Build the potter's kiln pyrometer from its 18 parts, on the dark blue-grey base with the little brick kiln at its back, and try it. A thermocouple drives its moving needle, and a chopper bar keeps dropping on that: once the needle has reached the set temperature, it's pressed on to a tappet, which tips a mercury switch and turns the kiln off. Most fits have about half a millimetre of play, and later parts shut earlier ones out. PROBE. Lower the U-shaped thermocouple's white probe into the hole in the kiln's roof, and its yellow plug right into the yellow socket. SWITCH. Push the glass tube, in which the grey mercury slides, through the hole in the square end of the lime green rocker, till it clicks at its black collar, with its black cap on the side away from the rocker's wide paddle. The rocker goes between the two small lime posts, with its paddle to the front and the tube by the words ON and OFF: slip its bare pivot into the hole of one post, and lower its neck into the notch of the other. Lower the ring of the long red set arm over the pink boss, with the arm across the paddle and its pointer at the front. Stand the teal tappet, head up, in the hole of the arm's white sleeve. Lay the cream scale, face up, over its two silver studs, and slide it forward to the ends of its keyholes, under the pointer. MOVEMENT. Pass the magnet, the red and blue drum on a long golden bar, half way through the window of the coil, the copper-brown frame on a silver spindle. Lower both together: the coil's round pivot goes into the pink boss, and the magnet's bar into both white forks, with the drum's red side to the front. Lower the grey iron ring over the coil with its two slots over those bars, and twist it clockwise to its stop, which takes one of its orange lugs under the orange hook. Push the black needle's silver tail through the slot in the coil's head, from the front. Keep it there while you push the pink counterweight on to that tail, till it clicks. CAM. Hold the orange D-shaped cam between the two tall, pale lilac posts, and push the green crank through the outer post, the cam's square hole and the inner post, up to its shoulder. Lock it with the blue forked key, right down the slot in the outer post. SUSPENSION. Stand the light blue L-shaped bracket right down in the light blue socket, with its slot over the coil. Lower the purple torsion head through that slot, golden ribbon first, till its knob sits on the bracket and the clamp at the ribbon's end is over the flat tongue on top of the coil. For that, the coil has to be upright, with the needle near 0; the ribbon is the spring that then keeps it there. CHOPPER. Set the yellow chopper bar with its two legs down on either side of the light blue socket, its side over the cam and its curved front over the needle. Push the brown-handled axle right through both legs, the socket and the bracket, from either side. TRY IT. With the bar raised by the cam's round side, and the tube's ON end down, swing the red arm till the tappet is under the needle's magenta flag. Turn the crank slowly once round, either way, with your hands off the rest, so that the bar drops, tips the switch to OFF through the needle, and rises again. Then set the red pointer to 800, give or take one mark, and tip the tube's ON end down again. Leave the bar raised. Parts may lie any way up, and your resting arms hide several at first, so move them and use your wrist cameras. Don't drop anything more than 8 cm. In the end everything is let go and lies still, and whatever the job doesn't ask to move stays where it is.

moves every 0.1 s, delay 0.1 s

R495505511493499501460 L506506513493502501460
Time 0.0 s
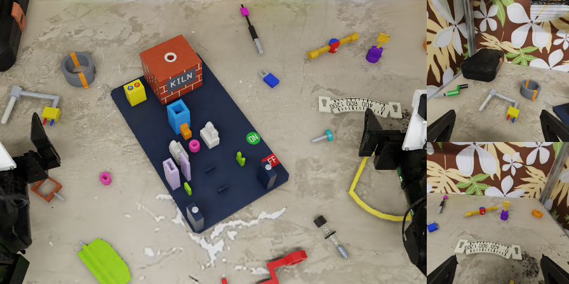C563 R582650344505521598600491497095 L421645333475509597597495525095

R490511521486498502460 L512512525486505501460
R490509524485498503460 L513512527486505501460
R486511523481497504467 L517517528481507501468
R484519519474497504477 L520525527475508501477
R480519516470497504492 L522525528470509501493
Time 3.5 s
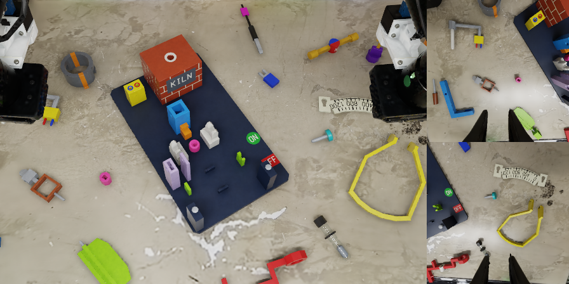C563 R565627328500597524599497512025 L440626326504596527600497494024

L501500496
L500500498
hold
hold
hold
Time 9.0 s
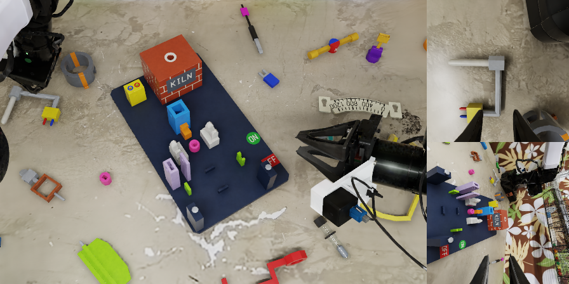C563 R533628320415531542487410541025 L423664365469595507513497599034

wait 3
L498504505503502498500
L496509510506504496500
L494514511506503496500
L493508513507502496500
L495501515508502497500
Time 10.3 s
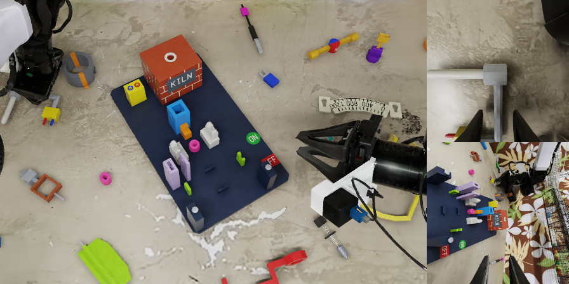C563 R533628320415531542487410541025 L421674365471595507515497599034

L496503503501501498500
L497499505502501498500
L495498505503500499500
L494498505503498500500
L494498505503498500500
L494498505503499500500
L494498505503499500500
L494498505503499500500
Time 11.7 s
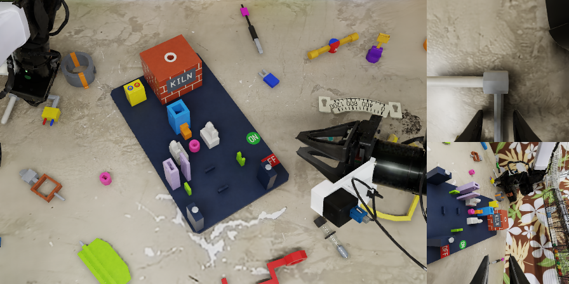C563 R533628320415531542487410541025 L419676365471595508514496599034

L499498501501500500465
L501498503501500500486
L502498502501500500492
L502498502501500500492
L502498502500500500492
L502498502
L502498502
L502498502
L502499501
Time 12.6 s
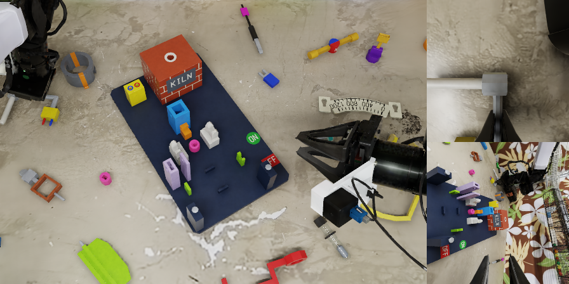C563 R533628320415531542487410541025 L418676365471595508513495599008

L502501499
L502502497
L501503497
L501503497
L500503498
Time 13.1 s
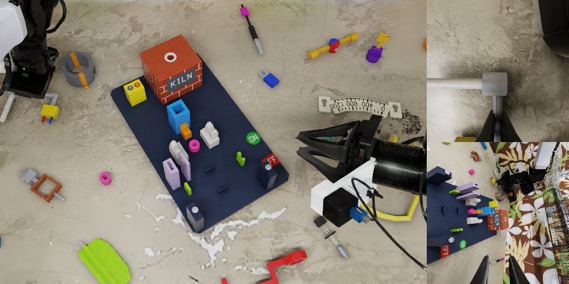C563 R533628320415531542487410541025 L418675366471595509513495599008

L500502499
hold
hold
hold
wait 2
R491498491503494501526 L502485499500502499492
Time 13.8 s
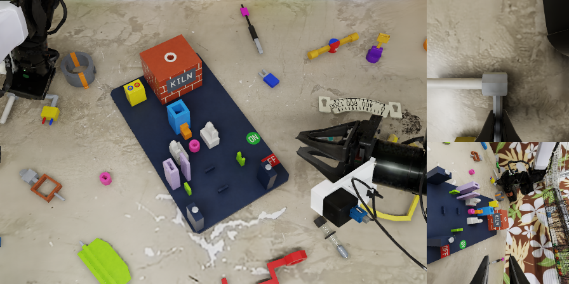C563 R533628320415531542487410541025 L418675365471595508513496599008

R481495481506487503526 L503470497499503498492
R481494481507487503514 L503468498499503498492
R476488474511483505500 L515466499501509495492
R474484470514480506500 L527469497501516491492
R470484467515479506500 L537469496503522488492
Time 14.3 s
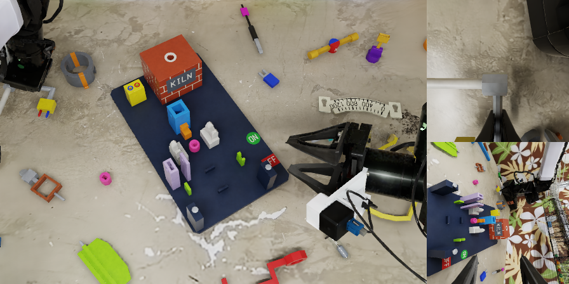C563 R528629315410528534485409538049 L419670366472596508516496599008

R470485468515479506500 L545465497506525487492
R471491479511485505500 L546465498508527487492
R472497488507490503500 L546467501510527486492
R480498495505494502500 L544472501510528486492
R489498500503498501500 L544473500511528487492
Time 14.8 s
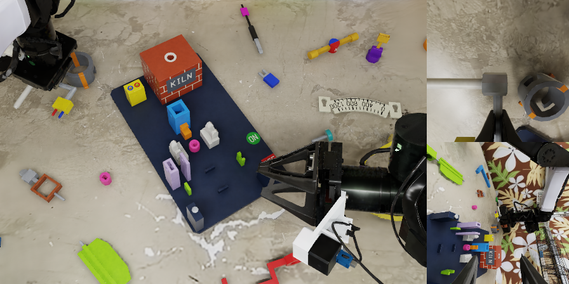C563 R517628305404522517483405526049 L433663363489598515541491591008

R496496502504500502500 L544472500512528487492
R497496501503500501500 L545470499513528487492
R497497500 L545469499514528487492
R497497500 L544469497515528487492
R498497500 L543469495516528487492
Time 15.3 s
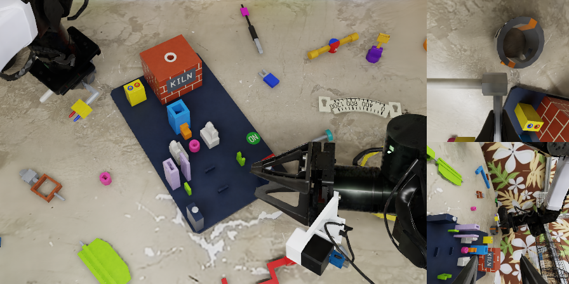C563 R516627305404521517484405525049 L447658360507597522564479574008

R499498500 L543469494516528487492
L542468494517528487492
L542468494518528488492
L542468491519528488492
L542467489519528488492
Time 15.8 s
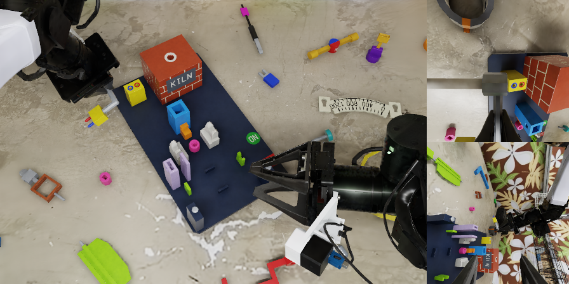C563 R516627305404520517484404524049 L459654355525593527580464549008

L541466488520528487492
L540466488520528487492
L538466486521528487492
L538466485521528487492
L537466483522528487492
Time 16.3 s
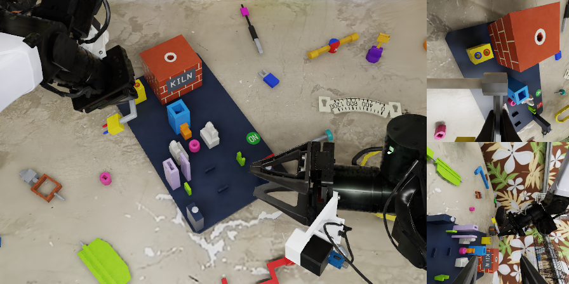C563 R516627305404520517484404524049 L470650348541587528585453522008

L537465482523528486492
L536466480523528486492
L536465479524528486492
L534465477525528486492
L533465476525528486492
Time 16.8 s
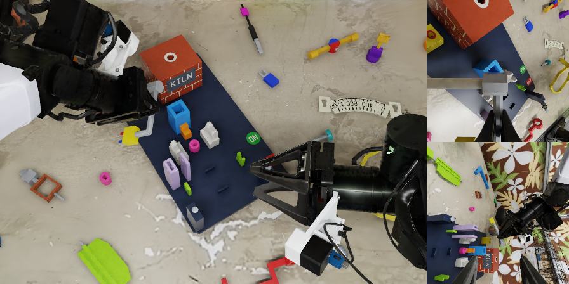C563 R516627305404520517484404524049 L480646339558577526581443487008

L531465474525527485492
L531465474526527485492
L529466472526527484492
L528466471526527484492
L526466469527526484492
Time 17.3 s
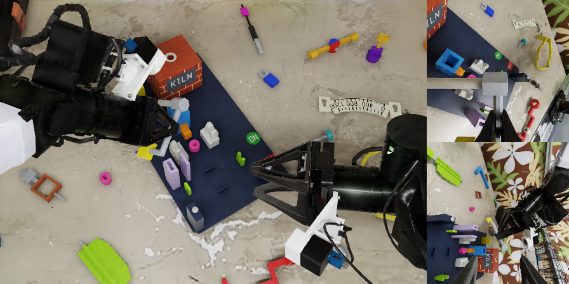C563 R516627305404520517484404524049 L489642328572566521567441455008

L525467468527526484492
L523467466528526483492
L522467466528526482492
L520469464528526482492
L518470463528526482492
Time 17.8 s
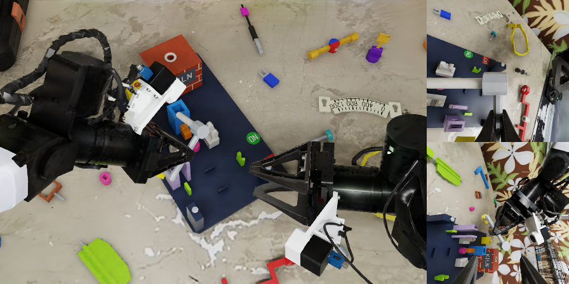C563 R516627305404520517484404523049 L495640316583554513546446429008

L516472463528525482492
L514474465527523482492
L512476471524520484492
L509481481520515486492
L507486489517511488492
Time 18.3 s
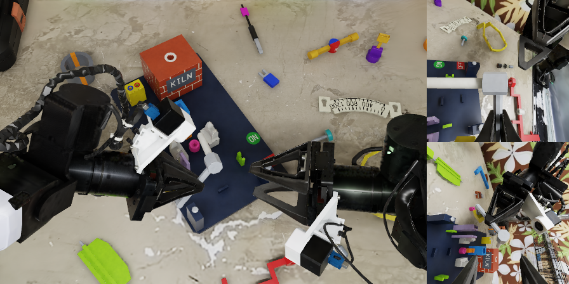C563 R516627305404520517484404523049 L498639305590543503524457413008

L505490492514508490492
L504490494513507491492
L505490495512506492492
L504491495511506492492
L504493495510506493492
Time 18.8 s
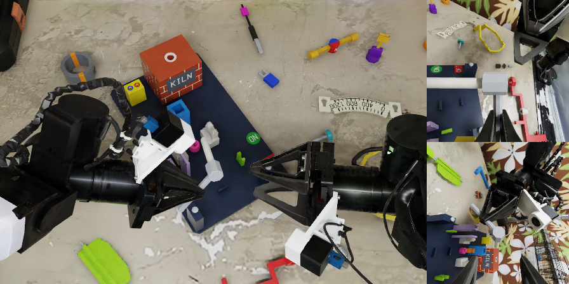C563 R516627305404520517484404524049 L499641304591540503520463409008

L504495495510506493492
L504493495509506493492
L504491495508505493492
L504488496508505493492
L504487496508505493492
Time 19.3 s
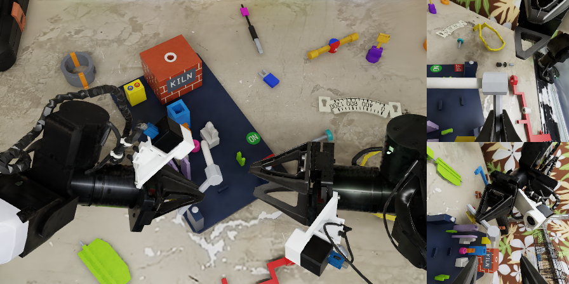C563 R516627305404520517484404524049 L499643304592540503519464408008

L504488495507505494492
L504488495507505494492
L504488496507505494492
L503489497506504495492
L502490498505503496492
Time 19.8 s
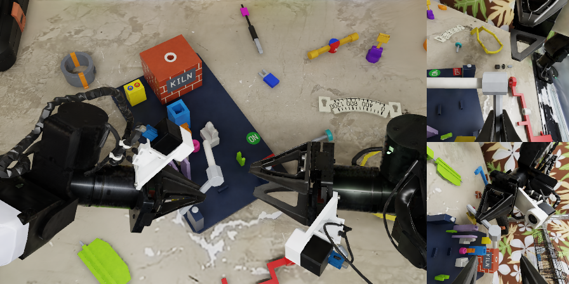C563 R516627305404520517484404524049 L499642303593538502516466407008

L501493498503501498492
L500496499
hold
hold
L500503501
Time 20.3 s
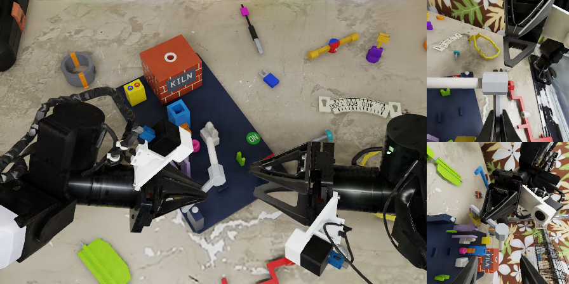C563 R516627305404520517484404524049 L500639303594534502512471405008

L500502501
L500502501
L500502501
L500502501
L500502501
L500502501
L499502501
L499502501
L499502501
L499502501
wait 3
R490494506502503500500
R482490511504505500500
R484490511504506500500
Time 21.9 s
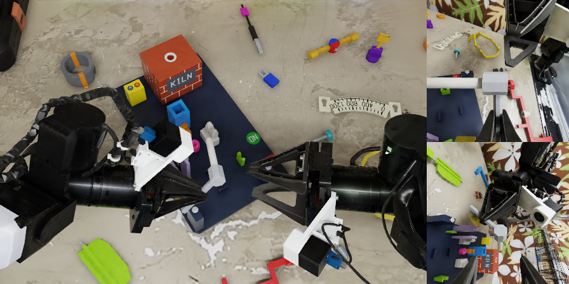C563 R515627305404520517484404523049 L500640303594535502513471405008

R484493513503506501500
R485496511502505502500
R483498510502503502500
R486499508501502502500
R488497506501502502500
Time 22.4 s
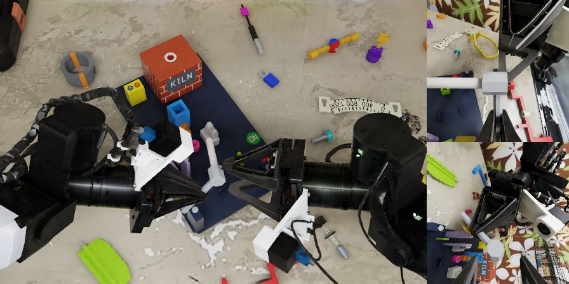C563 R507627306404522518483404522049 L500640303594535502513470405008

R490497505
R492497504501501501500
R496499503
R499501503500502501500
R501504501
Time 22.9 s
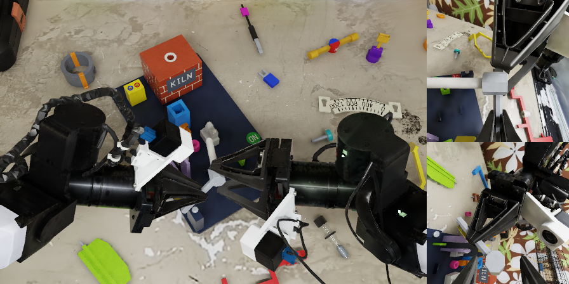C563 R503628307404522517482404522049 L500640303594535502513470405008

R501504501499502500500
R502505500
R502506500
R502506500
R502506500
R502506500
R502506499
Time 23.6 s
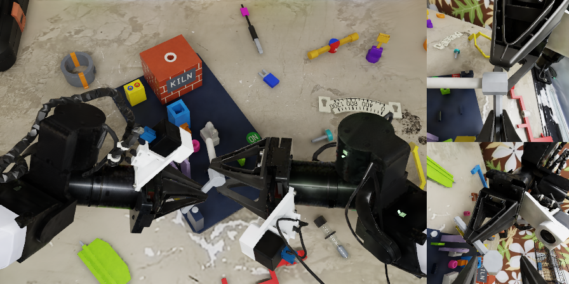C563 R503628307404521518483404522049 L500640303594535502513470405008

R501505499
R501502500
hold
hold
hold
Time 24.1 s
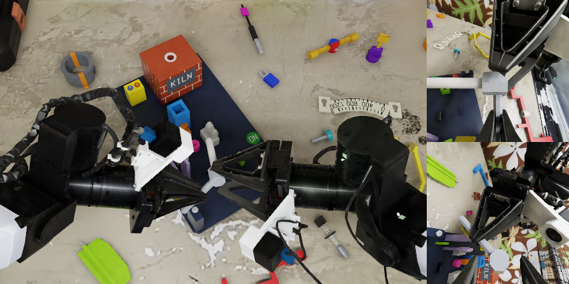C563 R504629307404522519482404524049 L500640303594535502513470405008

R500499500500500500460
R500500500500500500460
R500500500500500500469
R500499500500500500482
R500499500500500500482
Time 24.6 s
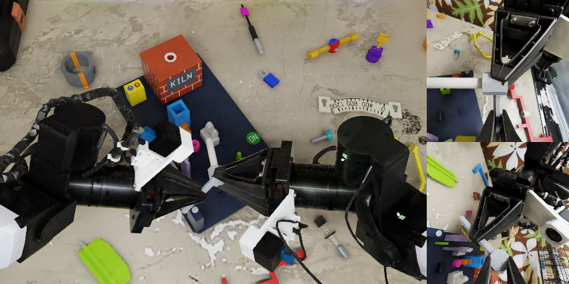C563 R504629307404522519483404524019 L500640303594535502513470405008

R500499500500500500482
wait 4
L500501499499501500514
L500502498499501501514
L488496498499501501512
L477489498499502502500
L465485504501498503500
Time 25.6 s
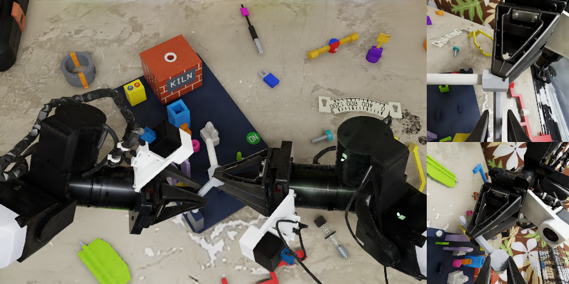C563 R504629307404522519482404524019 L498641303593536501514468406021

R500499500499500500490 L461479510504495503500
L465481509505494503500
R495494510493502501490 L465486511505492505500
R491489521488503501490 L464490513505490507500
R488486527486504502490 L466490515505489508500
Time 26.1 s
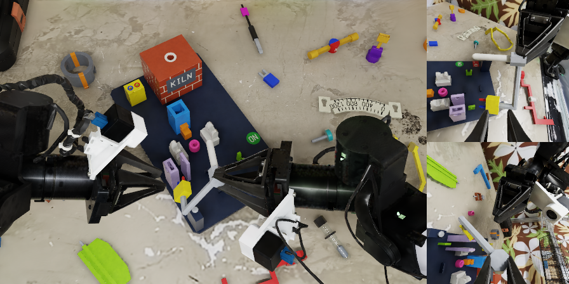C563 R503629308405523519482405528019 L483638307590541513526471408021

R487486533482505502490 L463491516505488510500
R487490535478505501490 L460494515505486511500
R490493531480504501490 L465495512504488510500
R490493531479504501490 L463495510504488511500
R489495530477504502490 L461493509504487512500
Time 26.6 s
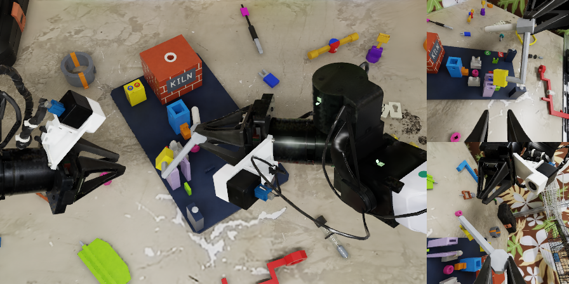C563 R497623320405525520486411544019 L470637313583549528543476413021

R490496527480504502490 L465491508504488511500
R490498530479504502490 L462491505504488512500
R491499531477505502490 L459491502502488513500
R491499528480504502490 L463492502502489511500
R492500530478505502490 L462492497501489512500
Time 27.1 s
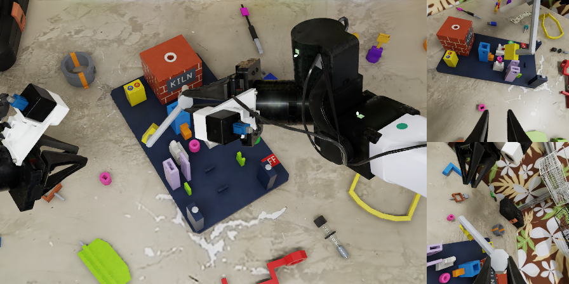C563 R493620333406528521492425566019 L454636315569559543562484423021

R492502531476505502490 L460492494500488513500
R493502528479504502490 L464492494500490511500
R493505531478505502490 L469490495502491510500
R492507533476505502490 L473491495502492508500
R491507539474506503490 L481492496502494506500
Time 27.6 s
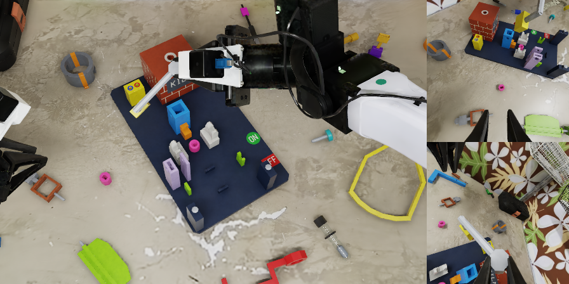C563 R489619346408531522500442582020 L441635314555566551574491433021

R492509541472507503490 L488491498502497504500
R494514539471508503490 L495491499502500503500
R494516537470508504490 L496491500502500503500
R496519536470508504490 L497491500502500502500
R497521534471508504490 L497492500502500502500
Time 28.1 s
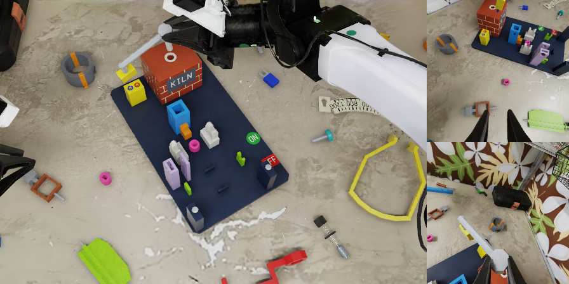C563 R485621363409534523512468594020 L437635313551568553576493436021

R499518523478505503490 L497493500
R500518519481504503490 L498495500
R499517516483503503490 L499497499
R499515519486503503490
R500516516488502503490
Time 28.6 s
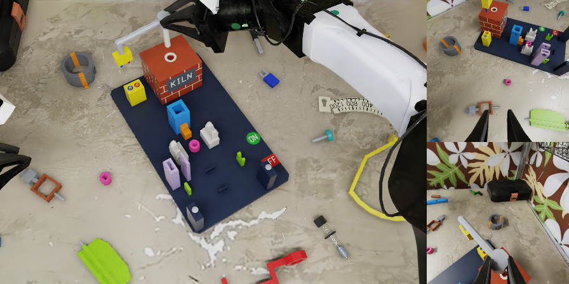C563 R484626372410537523522491597020 L437633313550568554576495436021

R500518511491501502490
R500517507494500501490
R498516505497499501490
R498515506
R498515506
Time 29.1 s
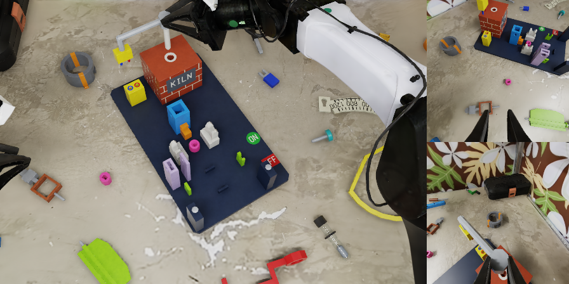C563 R484630375411539523525500597020 L437633313550568554576495436021

R498516507
R498514507
R498511506
R498508505
R499507504
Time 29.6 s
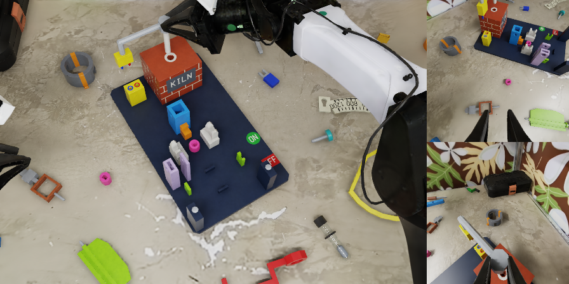C563 R484633376411539523525501597020 L437633313550568554576495436021

R499506504
R499506504
R500504503
hold
R500496500
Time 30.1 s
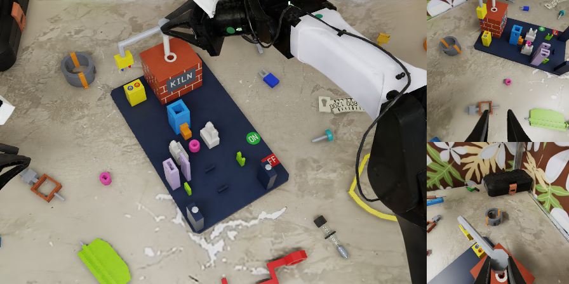C563 R483636377410539522524501597020 L437633313550568554576495436021

R499495500
R500496499
R500497499
hold
hold
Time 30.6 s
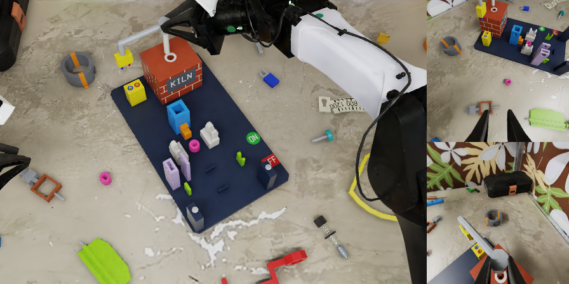C563 R483635377410538522524501597020 L437633313550568554576495436021

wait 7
R501502500
R502505500501501499490
R503508501
R503510501502501498490
R504509501502501498490
R503507502
R503505502
R503504502
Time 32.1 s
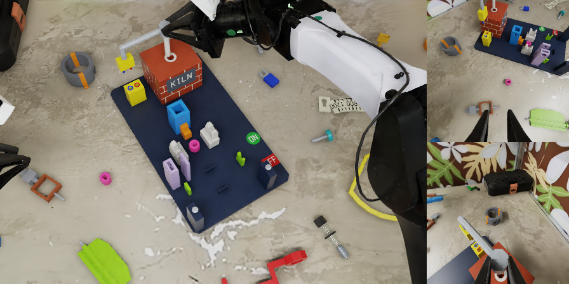C563 R484637377410538521523499597020 L437633313550568554576495436021

R503504502
R503504502
R503503502
R502500502
R502498501
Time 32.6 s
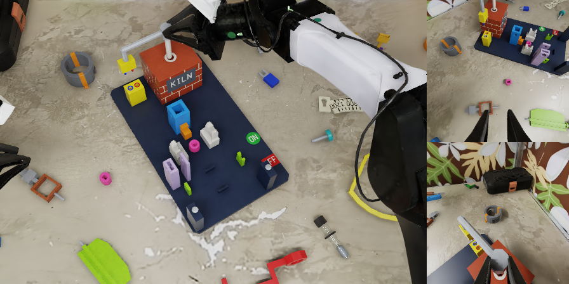C563 R484639377411539522524499597020 L437633313550568554576495436021

R501497501
R500498500
R500496499
R500496499
R500496499
R500497499
R500497499
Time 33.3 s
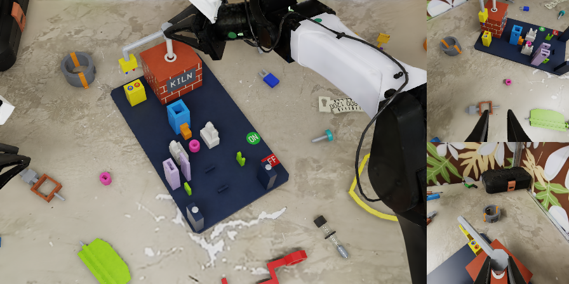C563 R484639378411539523524498597020 L437633313550568554576495436021

R500498499
hold
hold
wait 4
R499502501500500500508
R499504501
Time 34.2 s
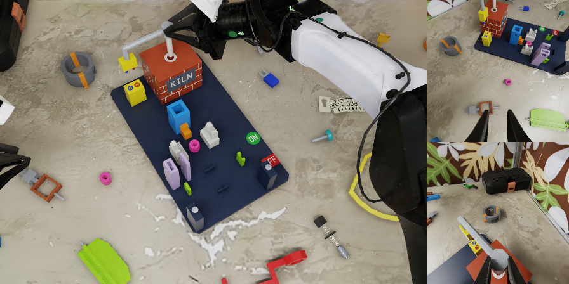C563 R485638378411539523524498597020 L437633313550568554576495436021

R499507501
R499510501
R500511500
R500512500
R500513500499501499500
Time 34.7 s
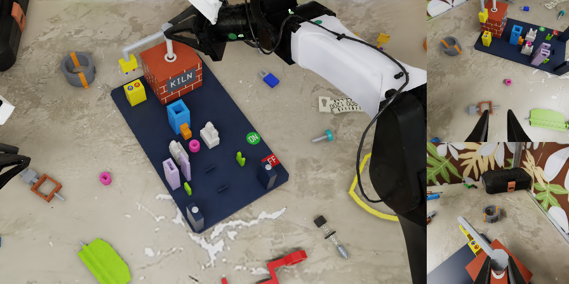C563 R485639377411539523524498597020 L437633313550568554576495436021

R500513501498501499500
R500514501
R501516501497501499500
R501517501497501498500
R501518501497501499500
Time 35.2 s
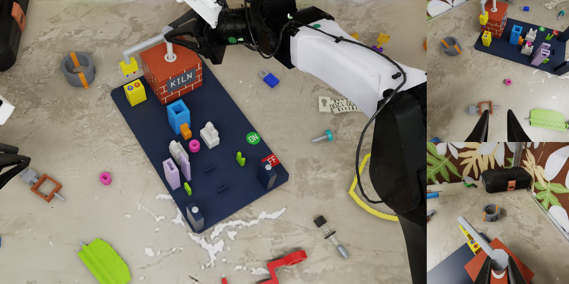C563 R485641377411538524524497597020 L437633313550568554576495436021

R500520501497501499500
R500521501497501499500
R500521501497501498500
R500523501497501498500
R500523501497501498500
